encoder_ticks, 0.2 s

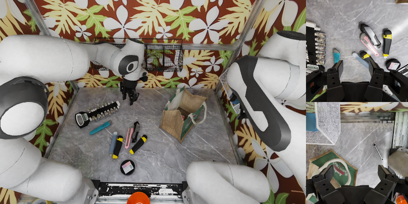R joints -7 -53 -10 -150 -9 99 33, 270 -411 381, 4 -2 -100, -100 0 -4, 85. L joints -11 2 -19 -121 5 106 -32, 418 86 249, -21 21 -96, -71 -70 0, 50. Camera -114 -61 887, 63 0 -77, 2 -100 1
1969,1440,1929,343,1948,3178,2421,85,1919,2067,1836,670,2106,3255,1685,50

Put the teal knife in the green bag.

1969,1440,1929,343,1948,3178,2421,85,1931,2061,1849,639,2129,3263,1732,50
